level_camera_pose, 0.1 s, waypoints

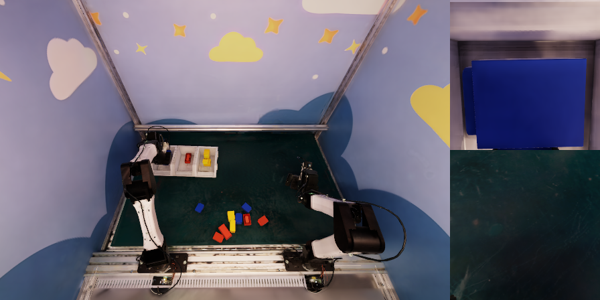R 393 846 486, 20 62 76, 97 1 -26, 97. L -348 879 616, 1 95 32, 100 0 -4, 31. Camera 908, 0 78 63, 100 0 0
R598711371520562576597501474097 L413720404501595532600500496031

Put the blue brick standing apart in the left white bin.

R598711372520562576597502474097 L413719404502595531600499495044
